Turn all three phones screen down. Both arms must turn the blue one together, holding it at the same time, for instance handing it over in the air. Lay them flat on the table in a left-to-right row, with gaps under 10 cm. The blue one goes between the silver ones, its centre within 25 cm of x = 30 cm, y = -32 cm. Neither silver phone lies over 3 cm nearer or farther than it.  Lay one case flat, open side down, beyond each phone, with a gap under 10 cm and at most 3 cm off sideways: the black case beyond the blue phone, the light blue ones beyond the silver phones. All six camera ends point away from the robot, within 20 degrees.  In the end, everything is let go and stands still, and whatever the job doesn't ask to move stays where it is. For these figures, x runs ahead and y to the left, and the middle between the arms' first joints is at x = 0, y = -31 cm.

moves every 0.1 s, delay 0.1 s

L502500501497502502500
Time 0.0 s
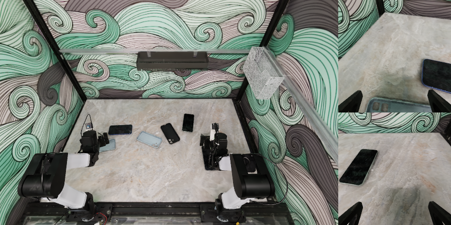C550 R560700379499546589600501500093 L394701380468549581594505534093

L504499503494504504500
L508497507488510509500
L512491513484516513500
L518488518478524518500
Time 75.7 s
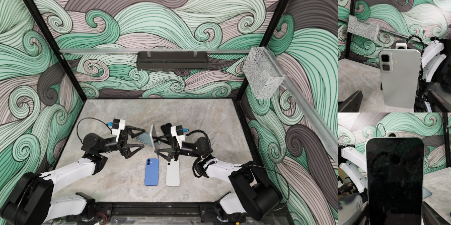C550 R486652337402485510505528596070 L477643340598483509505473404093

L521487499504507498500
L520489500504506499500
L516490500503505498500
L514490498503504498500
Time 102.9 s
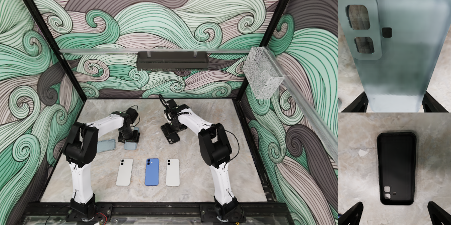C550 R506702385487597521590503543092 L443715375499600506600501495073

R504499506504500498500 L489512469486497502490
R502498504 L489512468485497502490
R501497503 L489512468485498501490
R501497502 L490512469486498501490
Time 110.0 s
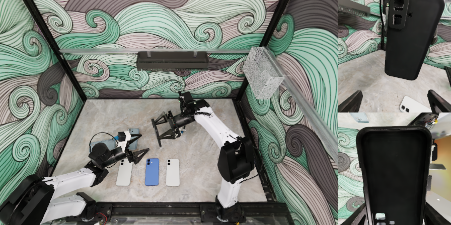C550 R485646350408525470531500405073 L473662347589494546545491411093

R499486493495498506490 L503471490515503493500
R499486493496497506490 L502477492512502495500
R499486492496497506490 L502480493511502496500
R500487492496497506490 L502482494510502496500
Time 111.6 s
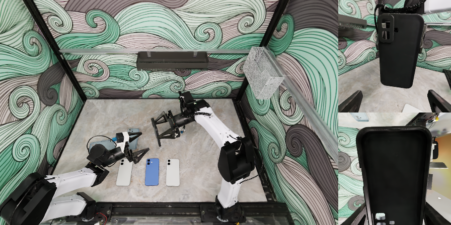C550 R485646350408525470530499405073 L474659346589489543543495410093

R499487493496497506490 L501484495508501496500
R499486494497498506490 L501484495508501496500
R499486494497498506490 L501485496508501497500
R499486494497498506490 L501486496507501497500
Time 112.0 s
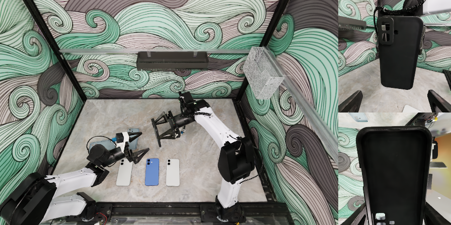C550 R485646350408525470530499405073 L474658345589488543543496410093

R499487493496497505490 L501487496507501497500
R500487492496497505490 L501487496507501497500
R500487492496497505490 L501486496507501497500
R499487494497498506490 L501487497507501497500
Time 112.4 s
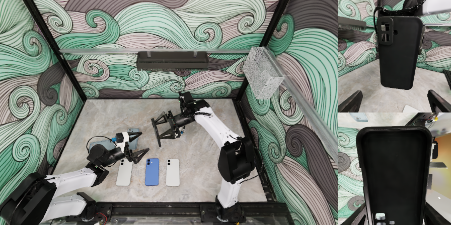C550 R485646349408525470531498405073 L474658345589488543543496410093

R499486494497498506490 L501487497507501497500
R499486494497498506490 L501487497507501497500
R499487493496497505490 L500487497507501497500
R500487493496497505490 L500486497507501497500
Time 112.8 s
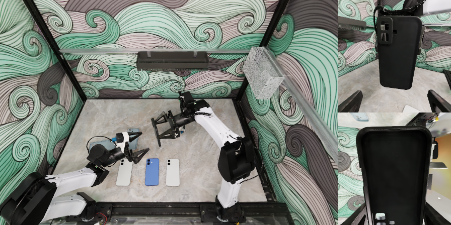C550 R485646350408525470530499405073 L474658345589487543543497410093

R500487492496497505490 L500488497506500497500
R499487494496498505490 L501489497505500498500
R499487495496498506490 L500490498505500498500
R499487495496498506490 L500490497505500498500
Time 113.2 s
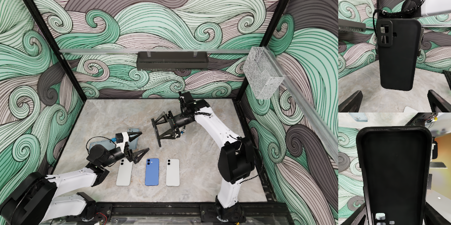C550 R485646349408525470531499405073 L474658345590486542542497409093

R499487494496498505490 L500490497505500498500
R499488493496498505490 L500490498505500498500
R499488493496498505490 L500490498505500498500
R500494497498499503490 L503491500504501498500
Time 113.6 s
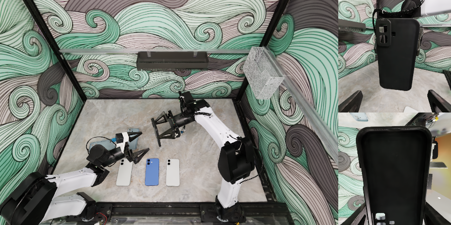C550 R485646350408524470530499405073 L474658345590486542542498409093

R500500499500500500490 L506493503503501499500
L514492507504502500500
L520487510506503500500
R501498498 L525482512507504499500
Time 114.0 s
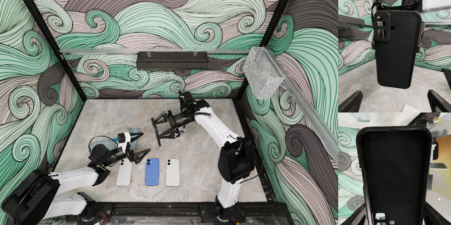C550 R485646350408525471530500405073 L477660346591489541541497409093

R500497497 L525481512507504498500
R500497497 L523482510506504498500
R500497497 L521481509506504497500
R500497497 L518480506506503497500
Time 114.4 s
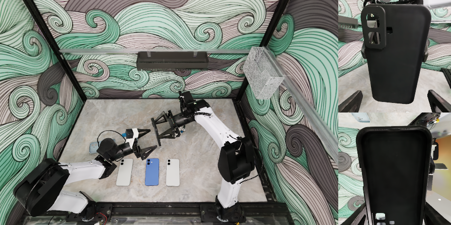C550 R485646350408526471530500405073 L484658350592489537537498407093

R501497497 L515482505506503497500
R501497497 L511484503506502497500
R500497497 L509485503505501497500
R500498497 L506485502505501497500
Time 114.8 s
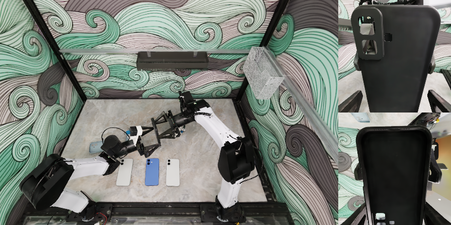C550 R485646350408526471530500405073 L488658351593489535535499406093

R500497497 L505484501506501497500
R500497497 L503484502505500497469
R500497497 L503485501505500497469
R500497497 L503485501505500497483
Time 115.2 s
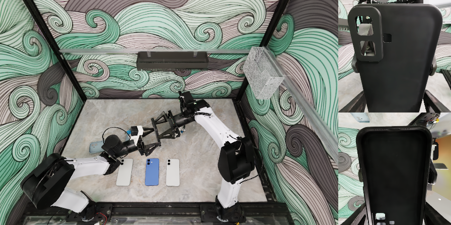C550 R485646350408525471530499405073 L488657351593489535535499406074

R500497498 L503485500505501497489
R500497498 L503485500505501497489
R500497498 L503485500505501497489
R500497498 L503485500505501497490
R500497498 L503485500505501497490
R501497498 L503485500505501497490
R500497498 L503486500505501497490
R500498498 L502487500505501497490
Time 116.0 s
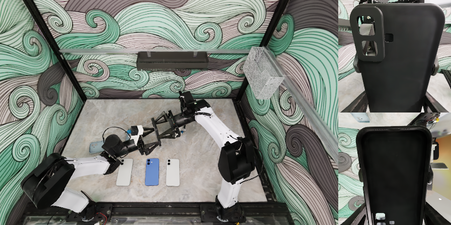C550 R485646350408525472529500404073 L488657351593489534535500406074

R499499497 L502488499504500497490
R498499497 L501488499504500497490
R498499497 L501488499504500497490
R498499497 L501488499504500497490
R498499497 L501488499504500497490
R498499497 L501488499504500497490
R498500497 L501489499504500497490
R498500497 L501489498504500497490
R498500497499499501520 L501489498504500497490
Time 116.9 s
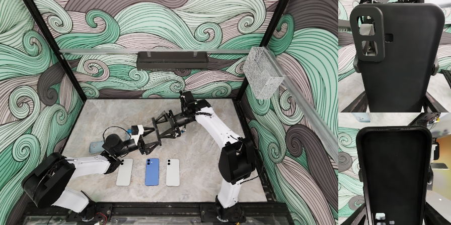C550 R486646350407525472529500404073 L489657352593488534534500406074

R498500497498499501520 L501489498504500497490
R498500498498499501515 L500491498503500498490
L496505501
R501499501 L496512502496499503490
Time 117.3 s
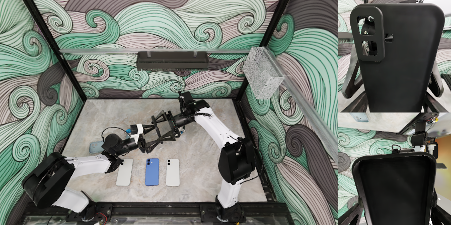C550 R485646349408525471530500405091 L490651351593481532533505406074

R501498501 L496513502496499503490
R506497503499502501500 L494513501496499503490
R511496505500503501500 L491514500496499503490
R521494508501507502500 L488516500493498504490
R530491511502510502500 L484519498491498504490
R536490513508511502500 L482525502483495507490
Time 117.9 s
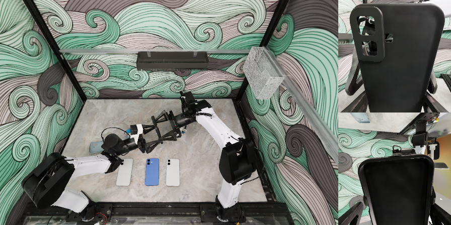C550 R489646351407525475526499403091 L489649350593480531533506406074

R535489514514510502500 L483534505476493510490
R529496512522507501500 L485546511465490514490
R524502509528505500500 L485557516457487517490
R521507509537504498500 L484566521450483521490
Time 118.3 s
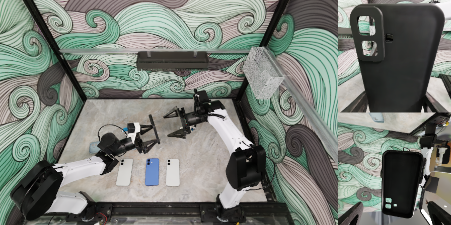C550 R498643353404526487517515403091 L486652351592492538537492407074

R520508512545503497500 L482568522446480523490
R522508516553503495500 L479574521444477527490
R523507519559503494500 L476582518442475530490
R525508521564504492500 L472589514442473534490
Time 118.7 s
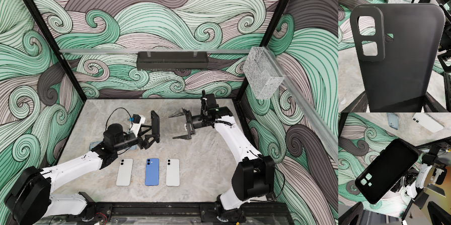C550 R504646354405530500516553417091 L485659360583525550556466425074

R526507523568505490500 L470597510442472537490
R528506525572506487500 L466599503445472540490
R529503528575507484500 L462595499448472542490
R530501529577508481500 L459587494454473542490
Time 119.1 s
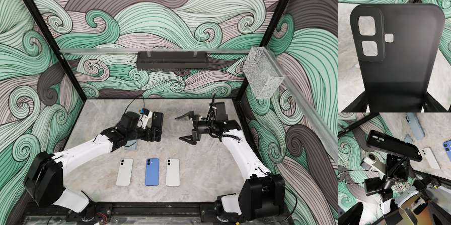C550 R512651355408532522521589459091 L484678370557568546581460458074

R530499531578510480500 L457580490458475542490
R531496531577511477500 L455571485463478541490
R532493532576513476500 L455564483467480539490
R532487531573515475500 L455555479472484535490
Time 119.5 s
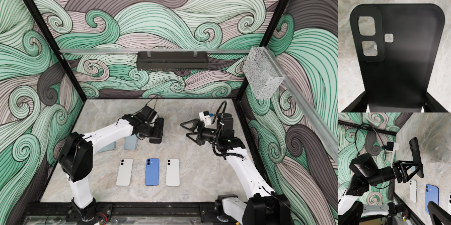C550 R519656358416526547538591518091 L482695375525592530596479485074

R532485529571517475500 L456549476476487531490
R531481527567518475500 L459541474481490525490
R531478525565520475500 L463535474484493520490
R530475523560520477500 L467532475487494515490
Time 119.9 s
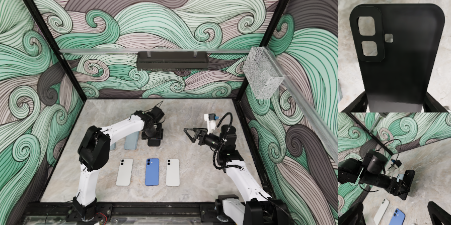C550 R526661363426513567560559555091 L479705375508598521600494494074

R529475520555520479500 L471531477489495513490
R527475518547519482500 L472533477489496512490
R525474515542518484500 L471538476489496512490
R521472511534515488500 L470539475488496512490
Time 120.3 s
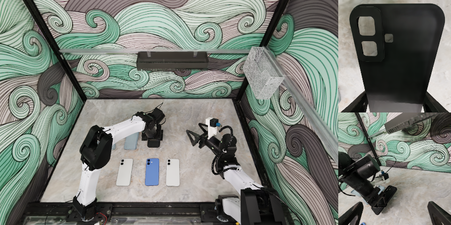C550 R531661366435498576574522563091 L479709376507598521600494495074

R519475509528514492500 L471537475489496512490
R516478506520511495500 L472532477489496512490
R513482505514509498500 L472528477489497512490
R512484505510507499500 L471525476489497512490
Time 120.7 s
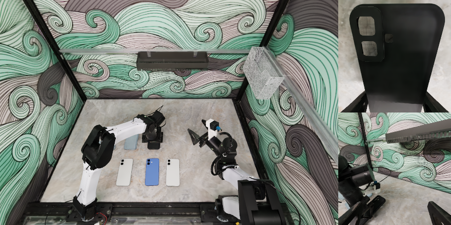C550 R533658367439489579579506562091 L478713376506598520600495495074

R511487505508507500500 L471523475489497512490
R511489505507506500500 L471522475489497512490
R511490505506506501500 L470522474489497512490
R510491505506506501500 L470522474489497512490
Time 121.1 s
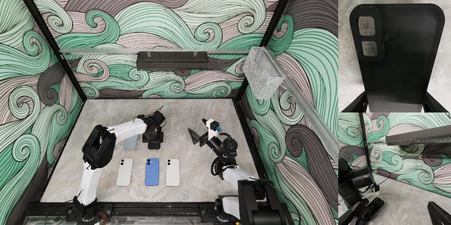C550 R533657367440487579579504561091 L479713376507598521600494495074

R510492505505506501500 L470522473488497512490
R510492505505506501500 L470521474489497512490
R510493505505506501500 L470521474489497512490
R510493505505506501500 L470521474488497512490
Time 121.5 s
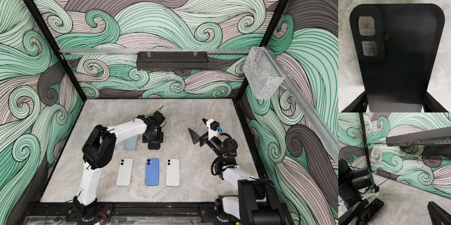C550 R533656367440487579579503561091 L479714376507598521600494495074

R510493505504506501500 L470520474488497512490
R510493505504506501500 L470520474488497512490
R510493505504506501500 L470520474488497512490
R510493505504506501500 L470520473488497512490
R510493505504506501500 L470520474488497512490
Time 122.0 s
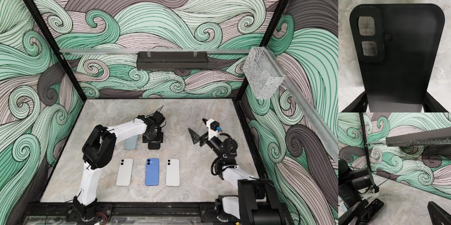C550 R533656367440487579579503561091 L478714376506598521600495495074

R510493505504506501500 L472519475489497511490
R509494504504505501500 L472519475489497511490
R507495503503504500500 L472519475489497511490
R504497502 L471519475489497511490
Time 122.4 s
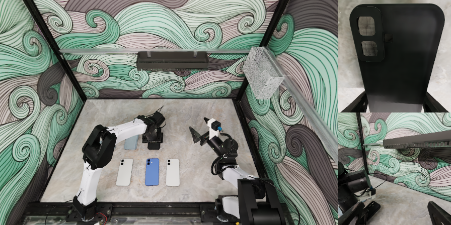C550 R535655368443484581582502558091 L478714376506598521600495495074

R502498501 L471519475489497511490
R501498500 L474518475489497511490
R501498500 L474518475489498511490
R501498500 L474518475489498511490
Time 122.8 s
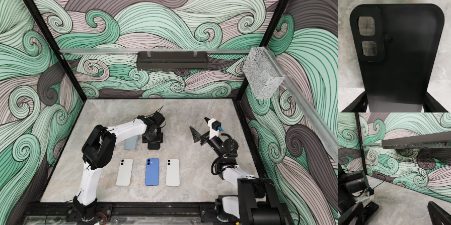C550 R535655369444484581582502557091 L478714376506598521600495496074

L474518475489498511490
L474518475489498511490
L474518475489498511490
L481510482492499508490
L488501489495499505490
L488501489495499505520
L487502489495499505520
L487502488495499505514
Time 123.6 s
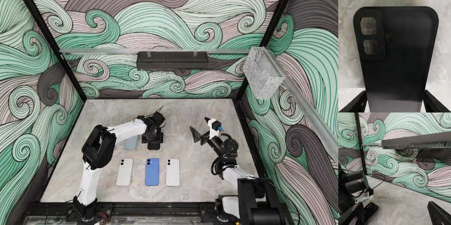C550 R536655369444484581582501557091 L478714376506598521600495496092

L487502489495499505500
L487502489495499505500
L487502489495499505500
L487496489495499505500
L487491489495499505500
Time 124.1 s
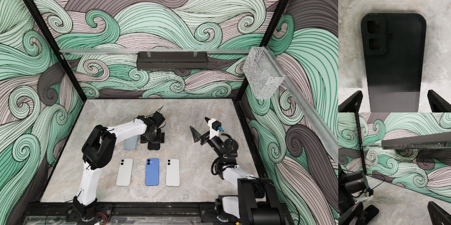C550 R536655369444484581582501557091 L478714375505598520600496496092

L489478490495499505500
L492466493497499503500
L492458495498500503500
L488458493498501503500
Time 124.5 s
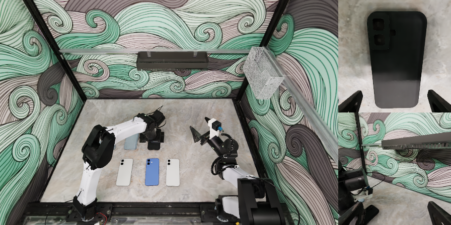C550 R536655369444484581582501557091 L478709375504598519600497496092

L476463490498506504500
L466468489498511505500
L451474489499520506500
L438482489498526508500
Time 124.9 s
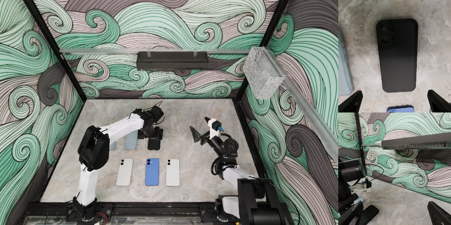C550 R536655369444484581582501557091 L472701374503598519599499488092

L427488488498533510500
L425489490499539509500
L423490489500545509500
L422491490500549509500
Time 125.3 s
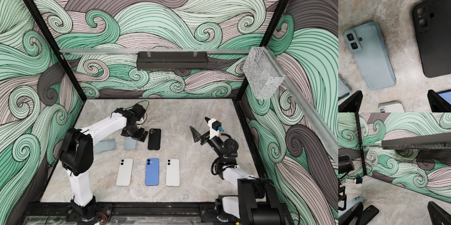C550 R536655369444484581582501557091 L447699373499598517591508460092

L423493490500551509500
L425496491500552510500
L430499490500551509500
L435500490500550509500
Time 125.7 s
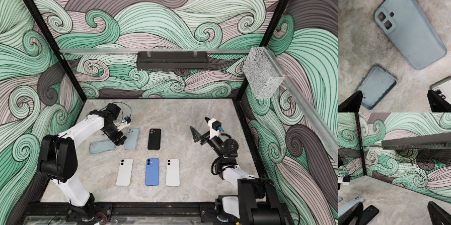C550 R536655369444484581582501557091 L420698372497598518566516427092

L446500491500546507500
L454500492500542507500
L469500492499534504500
L480500492499527503500
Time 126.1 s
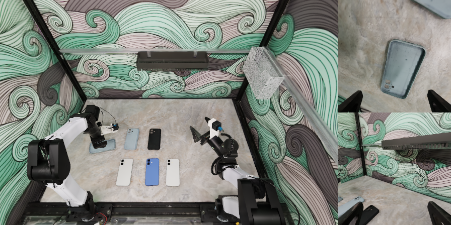C550 R536655369444484581582501557091 L402699371495598520535520408092

L493498493499518500500
L500499492499511499500
L504498492499507497500
L504498491499504497500
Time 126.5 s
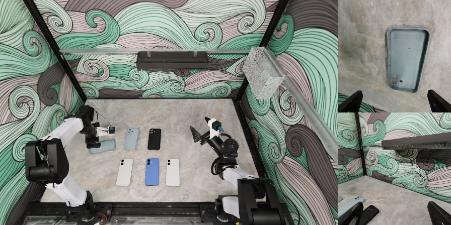C550 R536655369444484581582501557092 L399699372495598521521521405092

L504498491499502497500
L503498491498501497500
L503497491498501497500
L503497491498501497500
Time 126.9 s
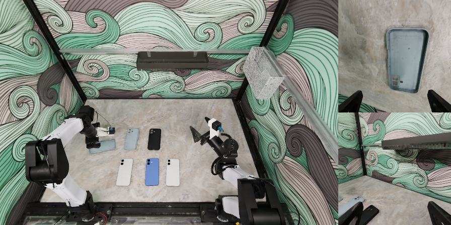C550 R536655369444484581582501557092 L399700371496598521520521404092

L503497491498501497500
L503497491498501497500
L503497491498501497500
L503497491499501497500
L502498493
L502500494
L501502496
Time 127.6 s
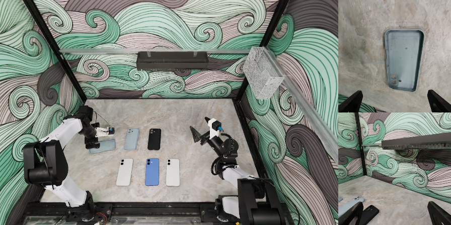C550 R536655369444484581582501557092 L400698370498598521519521404092

L501503496
L501502496
L501502496
L501502496
L501502496
L501502496
L500502497
hold
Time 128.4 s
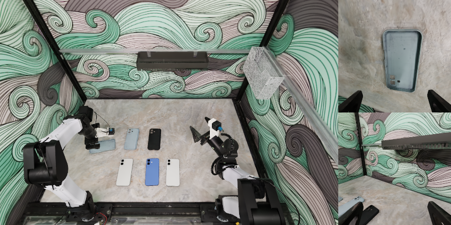C550 R536655369444484581582501557092 L400699369498598520519520404092

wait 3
L499503499498499500500
L497506499
L495512498495499500500
L493518498493499499500
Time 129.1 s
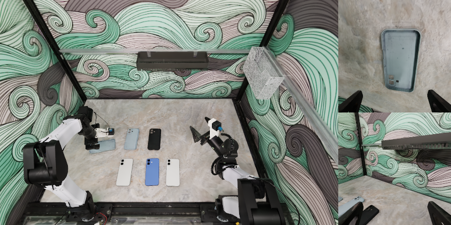C550 R536655369444484581582501557092 L399699369498598519520519404092

L493526498490499499500
L494530498489500499500
L497529501490500499500
L499526503491500499500
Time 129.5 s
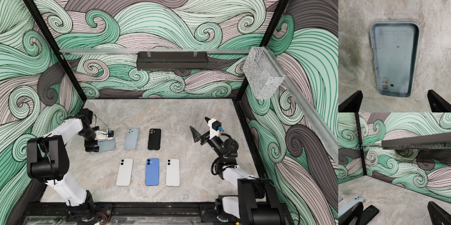C550 R536655369444484581582501557092 L398707367499600509522509403092

L499524505492500499500
L499522505493500499500
L499518504494500499500
L499515504495500500500
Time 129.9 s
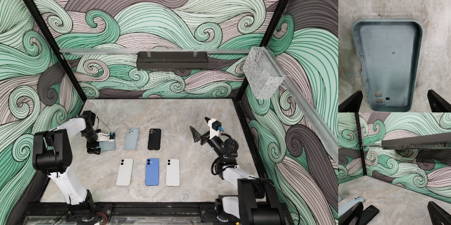C550 R536655369444484581582501557092 L398714367500600502522501402092

L499513505496500500500
L499513504496501500500
L499513504496501500500
L499513504496500500500
